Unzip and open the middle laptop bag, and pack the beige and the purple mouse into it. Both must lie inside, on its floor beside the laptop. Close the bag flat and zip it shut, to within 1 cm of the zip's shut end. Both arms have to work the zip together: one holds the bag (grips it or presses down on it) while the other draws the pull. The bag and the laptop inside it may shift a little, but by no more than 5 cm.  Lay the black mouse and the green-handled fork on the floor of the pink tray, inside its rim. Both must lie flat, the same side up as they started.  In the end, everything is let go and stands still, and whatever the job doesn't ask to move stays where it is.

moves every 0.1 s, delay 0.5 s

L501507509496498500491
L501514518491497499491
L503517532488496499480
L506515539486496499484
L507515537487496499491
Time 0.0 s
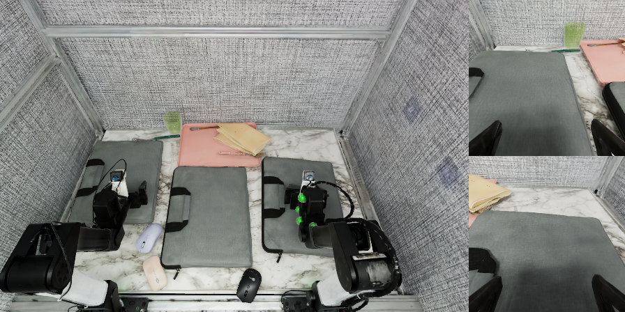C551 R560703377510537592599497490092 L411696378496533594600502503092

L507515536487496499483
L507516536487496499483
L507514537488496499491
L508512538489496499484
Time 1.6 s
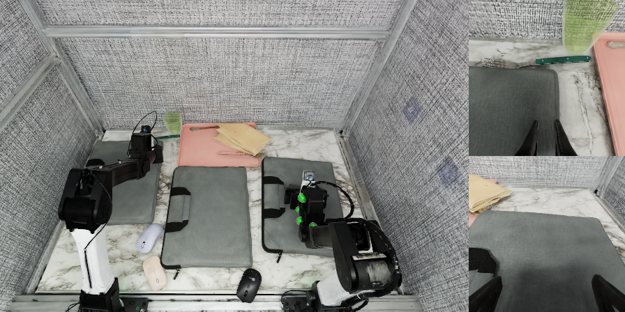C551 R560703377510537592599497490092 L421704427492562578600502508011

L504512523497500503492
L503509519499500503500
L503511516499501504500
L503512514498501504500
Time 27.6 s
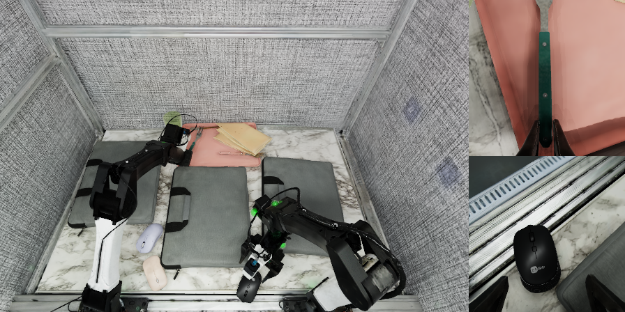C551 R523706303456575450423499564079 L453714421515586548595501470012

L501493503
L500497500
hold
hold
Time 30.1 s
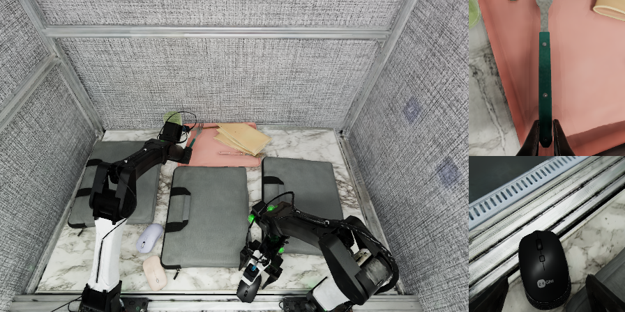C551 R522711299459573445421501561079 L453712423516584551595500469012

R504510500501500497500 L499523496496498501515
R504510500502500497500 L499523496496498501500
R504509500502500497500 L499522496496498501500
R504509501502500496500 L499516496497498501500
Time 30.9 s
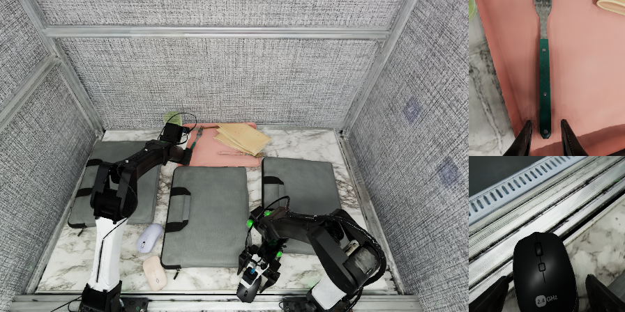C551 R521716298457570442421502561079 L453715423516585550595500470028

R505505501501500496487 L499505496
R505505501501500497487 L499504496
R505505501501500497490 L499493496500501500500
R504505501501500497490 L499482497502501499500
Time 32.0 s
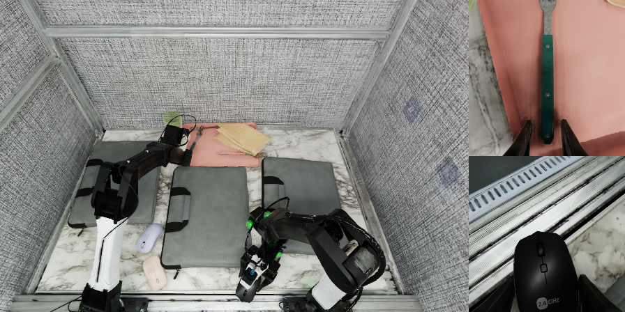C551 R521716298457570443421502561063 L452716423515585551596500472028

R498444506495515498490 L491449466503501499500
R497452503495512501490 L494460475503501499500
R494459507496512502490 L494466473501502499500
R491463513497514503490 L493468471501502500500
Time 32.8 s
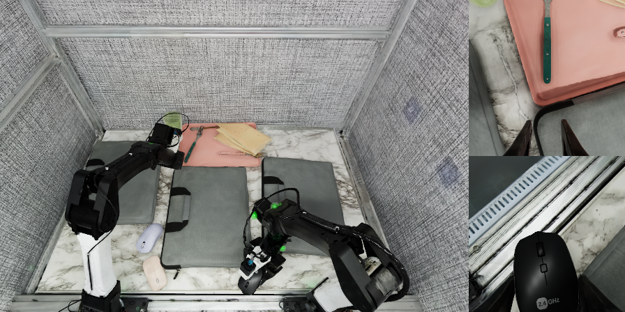C551 R523704300457575449431510572063 L448701407514587548596500473028

R483472531501517507490 L490473461497504501500
R483474528502513508490 L491474468499504500505
R483477529501514507490 L491475468498504500511
R483480531500515506490 L491478466497504500509
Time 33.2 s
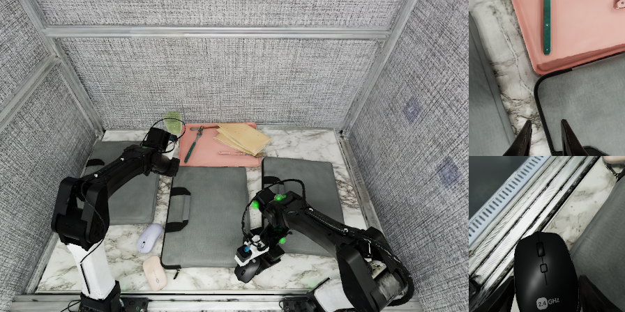C551 R520698306452576456441509580063 L445699396513590542596500472028

R482479537501517506490 L489481459495505501500
R484480530502513507490 L492481468497504501500
R484479532502514507490 L492482468497504501510
R484479534502515507490 L492485466495505501510
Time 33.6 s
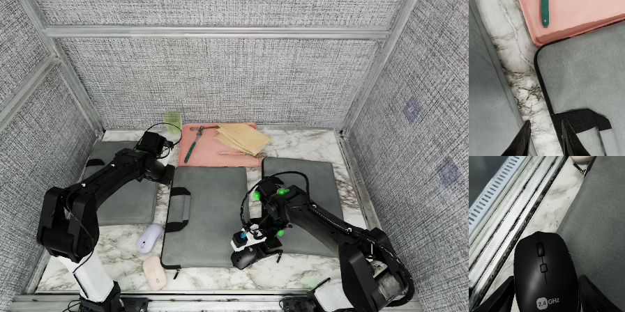C551 R517695312446576465454508588063 L442696385511593536595500470033

R482477540502518506490 L491488457493505501505
R485478532503513507490 L494486469496504500500
R485477533503514507490 L493486468496504500509
R485477537503515506490 L493487466495505501510
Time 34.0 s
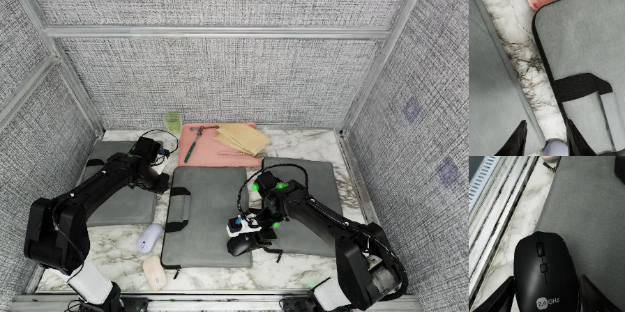C551 R514694320442577473467508594063 L439696373508596528595501468041

R483477542503517506490 L491489460494505501506
R481475548505519507490 L491488457493505501508
R480474550505521507490 L492489457493505501508
R482474545505519507490 L493489464495504501500
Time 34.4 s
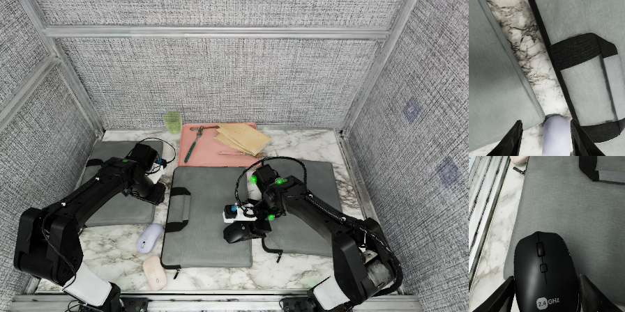C551 R511693328439578482482508598063 L436696362506598518594501465050

R481474548505519508490 L494491467495504501506
R480474550506520508490 L495491469496504500506
R481475545506517508490 L496491474497504500500
R480474548507518508490 L496492477498504500505
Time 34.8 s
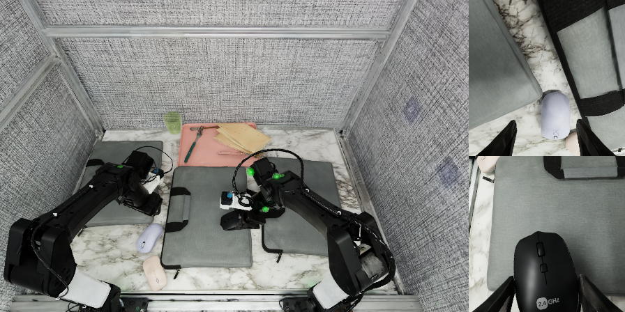C551 R507692337439579493500509600063 L433696351503600508592500462063

R480473550507519508490 L497492480499504500505
R481473546507516508490 L498493484500503500500
R480474547508517508490 L499495488501503499500
R479475548508518508490 L501497491503503499500
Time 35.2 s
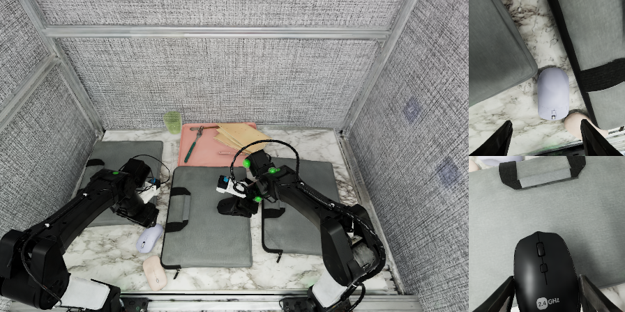C551 R502692349439579507521508597063 L431697341501600500592499460070

R479475544508515508490 L501497493503503498500
R478475547509516509490 L502499497504503498500
R479475550509518509490 L503500501505503498500
R479474545509515508490 L504500502505502498500
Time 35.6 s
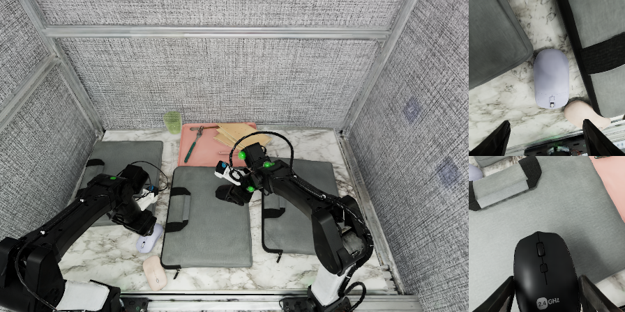C551 R499692361442579520541506591063 L429698335500600496591498459074

R479476547509517508490 L504500503505502498500
R480477549509518508490 L504500504505502497500
R481477543509515508490 L504498504505502497500
R481478545508517507490 L503498502504502498500
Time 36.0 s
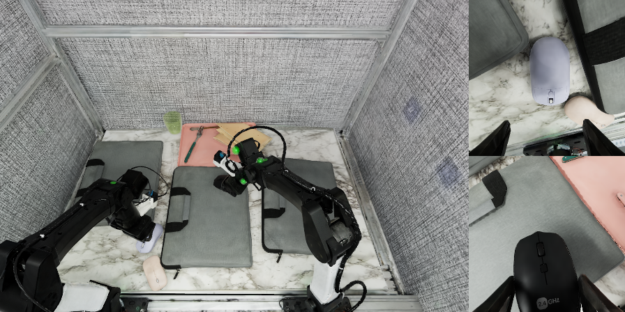C551 R495693372448579532557505582063 L428700331499600493591498458074

R481479547508519507490 L503498502503501498500
R481477542508515507490 L503498501503501498500
R481480540507514506490 L503496502503501498500
R480482541507513506490 L503494503504501498500
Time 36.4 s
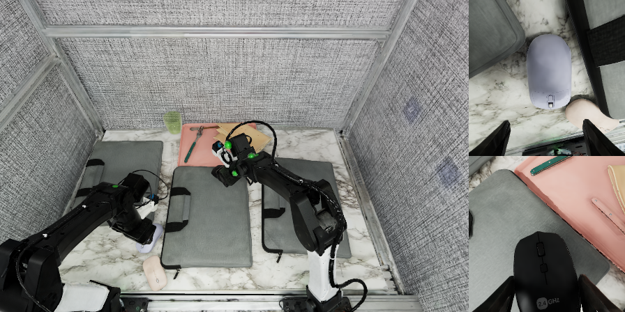C551 R490695384455578543572503569063 L428704330499600493590498457074

R479480539508511506490 L504493504504501498500
R477486537508508506490 L503493504504501498500
R476490536507506506490 L503492504504501498500
R478487531507503506490 L503493503503501498500
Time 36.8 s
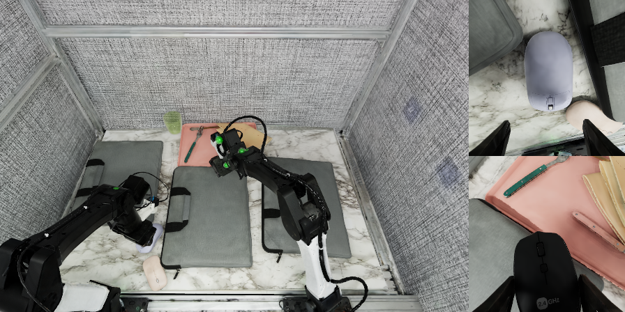C551 R486697396463577552583503555063 L428705330498600492590498457074

R479491527506501505490 L503493503503501498500
R480493523506500505490 L503495502
R481487519506499505490 L502497502
R483490516506498505490 L502497502
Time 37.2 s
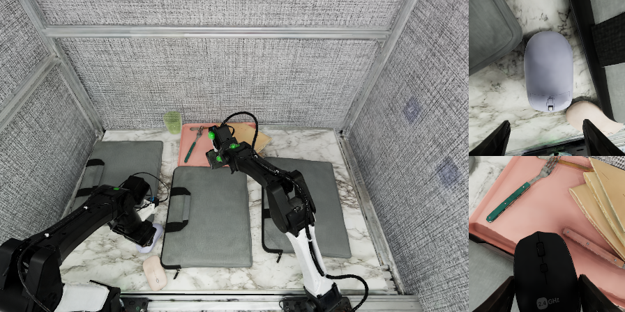C551 R481699408469574559590502544063 L428705330499600493590498457074

R484491514505497504490 L501498502
R484486514506497505490 L501498502
R485487514506497505490
R486487512505497504490
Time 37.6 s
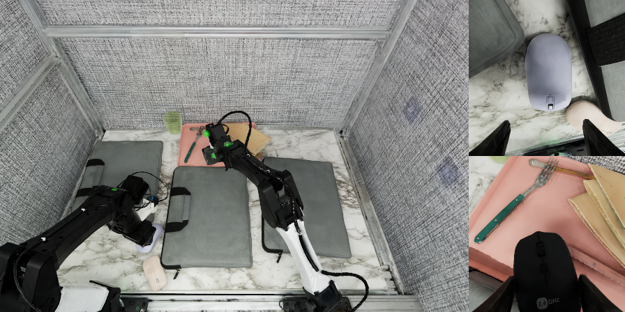C551 R477704416471573562592502540063 L428704330499600495590499457074

R486485513506497505490
R486484512506497505490
R487484511505497504490
R487483512506497505490
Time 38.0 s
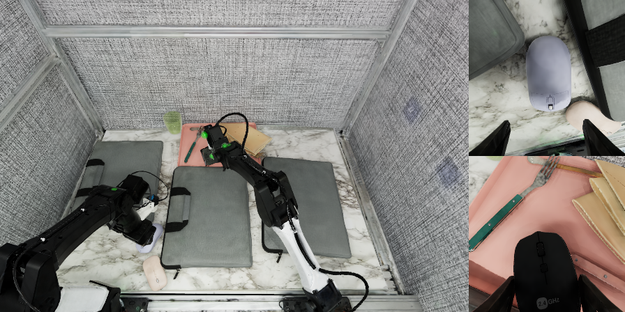C551 R475709418471573562592502540063 L428704331499600496590499456074

R486483512506497505490
R487484511506497505490
R487482512506497505490
R489480510506497505490
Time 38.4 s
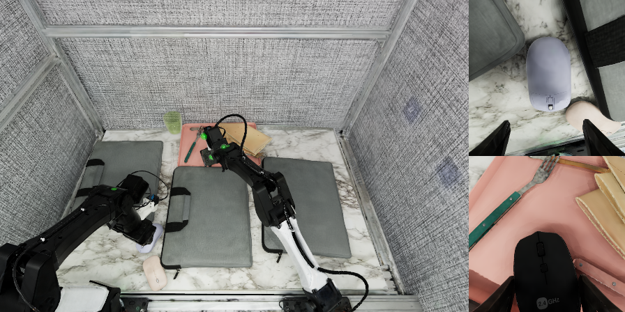C551 R474712420472573562592502540063 L429704331499600496590499456074

R490477508506497505490
R490476507506497505490
R490476508506497505490
R490476507506497505490
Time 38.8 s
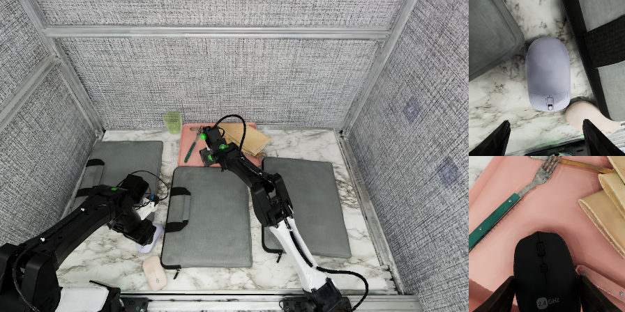C551 R473714421471573562592502540063 L429704331500600496590498456074

R490476507506497504490
R491478506505497504490
R493482505504498503490
R495489503503498502490
R498496500
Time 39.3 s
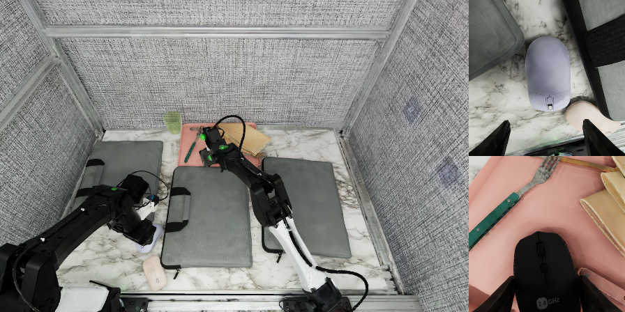C551 R473715422471573562592502540063 L429704331500600496590498456074

hold
hold
R501501498
R501501498
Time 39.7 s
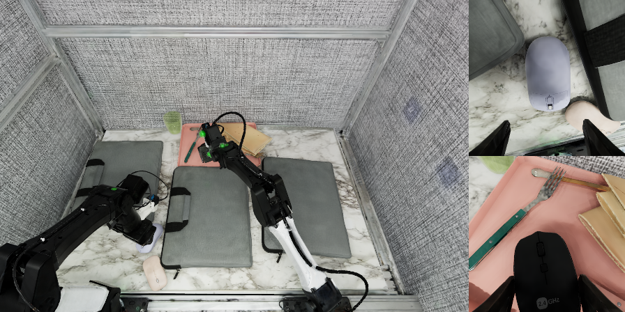C551 R471710424468569565591504541063 L429704331500600496590498456074

hold
R500497499
R500496500
R500495500
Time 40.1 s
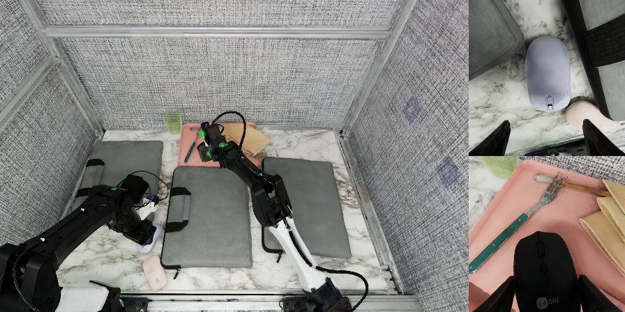C551 R470709424467568566591504542063 L429704331500600496590498456074

R500495500
R500495500
R499500500 L502505502501496500505
R498505499499500500490 L503510503502491499505
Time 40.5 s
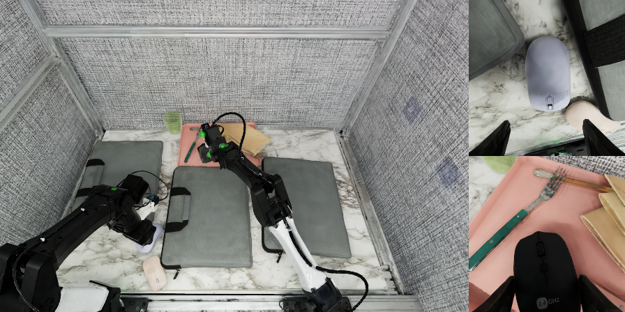C551 R471711424467569565591503542063 L429704331500600496590498456074

R497509499 L504516505503491499500
R496513499498499499490 L504521504503493499500
R496518499 L503524502501496500500
R496522499 L502524502
R496530498497499498490 L501524502
R496535498496499497490 L501524500
R498535498496499497490 L500523496499499500500
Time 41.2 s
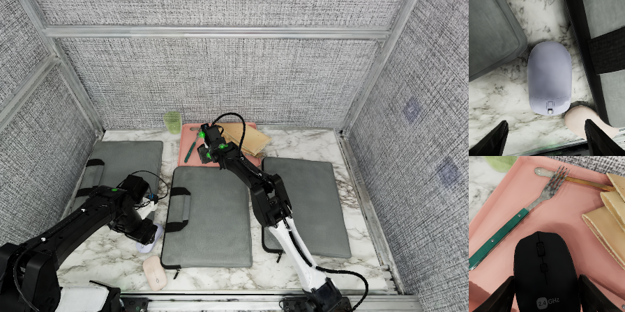C551 R470711423467569565591503542063 L429705332500600498592499461079

R500535499496499497490 L498522492497499501500
R501532498496499497490 L499516493
R502531499496500498490 L499511494
R502531499496500498514 L500507496500499500466
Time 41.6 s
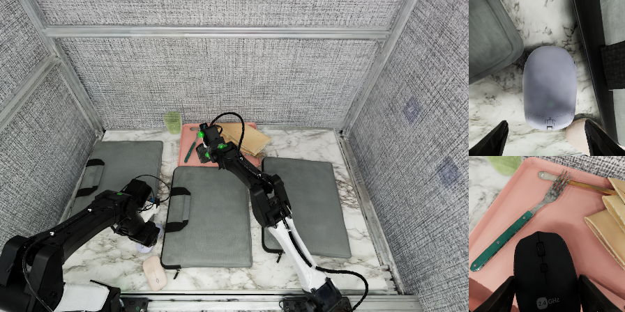C551 R469710423466568565590504543063 L429710332500600498593499462079

R502531499496500498514 L500507496500499500466
R502528499496500498511 L499506495499499500482
R502522498496500498500 L499506495499499500488
R502512498497500498500 L499506496499499500488
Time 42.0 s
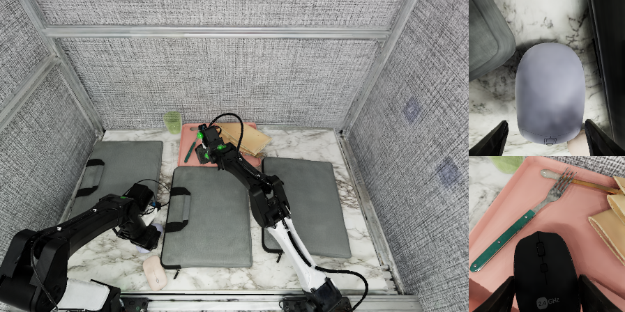C551 R468711423466568565590503544063 L429716331500600496593498462079

R504513496497500498500 L499506496499499500488
R505512495496500497500 L499506496
R505512495496500497500 L499506496
R504499494498500498500 L499506496
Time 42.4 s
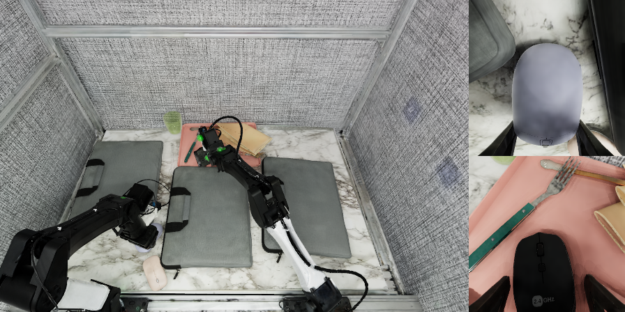C551 R468715423466569564590504544075 L429716331500600496593498462058

R504486494500500500500 L499506496
R507473489 L494499489497500501490
R510459485500501500500 L490492483495501501490
R510453484 L488488481494501501490
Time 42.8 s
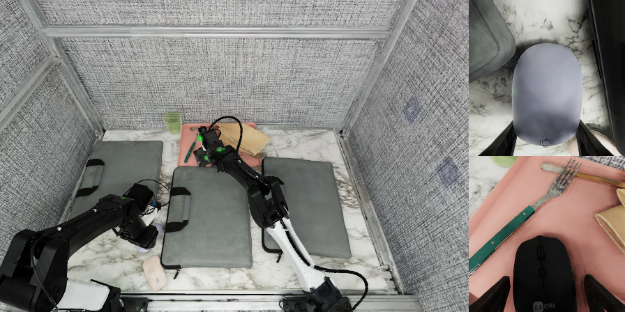C551 R467715424466568565590504544075 L429716331500600496593498462058

R508450477498501500500 L484482483496500501490
R507447470497501500500 L482479488498499500490
R506444463495501500500 L481475493500498500490
R501447472 L487480496
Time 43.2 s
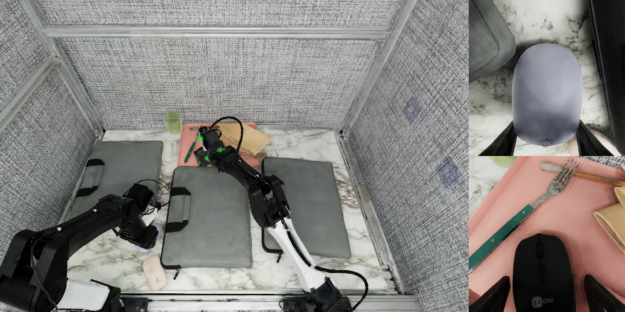C551 R468715422466569564590504543075 L429716331500600496593498462058

R499453470497501502500 L483485497501496500490
R501460466496502501500 L478489497502492500490
R505464458493502499500 L471490496502487500490
R502462466496502501500 L478492496502491500490
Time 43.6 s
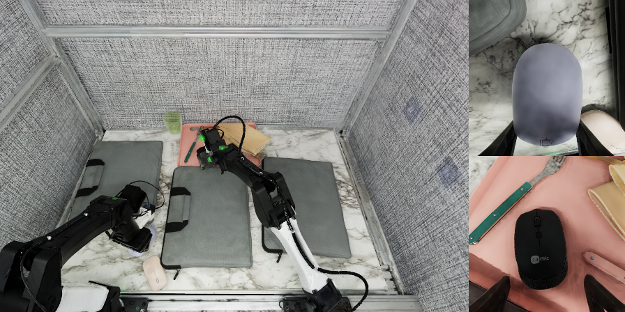C551 R473712414470576557590503543075 L425712326500600492593498464058

R501459467496502502496 L478495494501491500490
R502459465495502502500 L476498492500490500490
R504461459493502501500 L471499490500487500490
R502463467496502501500 L479499491500491500490
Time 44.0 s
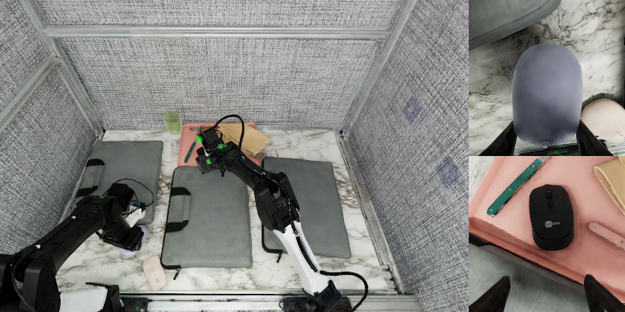C551 R474708403474583549590503543075 L419708326501600494596498472058

R501463465495501501500 L479499494501491501490
R502464462495502501500 L475499496503490501490
R504465457493502501500 L469500497504486502490
R503463453493501501500 L472505499504488502490
